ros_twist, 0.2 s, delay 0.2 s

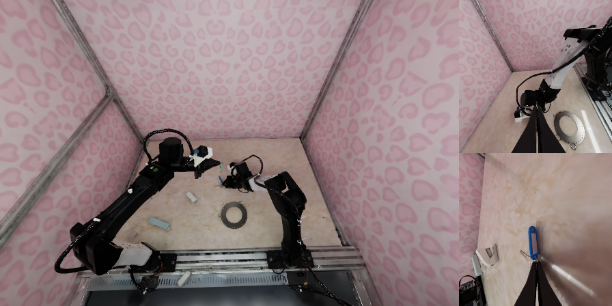R 380 -14 17, 27 70 -66, 23 -71 -66, 2. L 295 5 341, 19 -94 -27, -97 -14 -20, 2. Camera -101 -45 888, 63 0 -77, -2 -100 -1

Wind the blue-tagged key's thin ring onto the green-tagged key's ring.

right_twist: {linear: {x: -0.010, y: -0.015, z: 0.149}, angular: {x: 0.00, y: 0.00, z: 0.00}}
right_gripper: {position: 0.000}
left_twist: {linear: {x: 0.005, y: -0.010, z: -0.004}, angular: {x: 0.00, y: 0.00, z: 0.00}}
left_gripper: {position: 0.000}
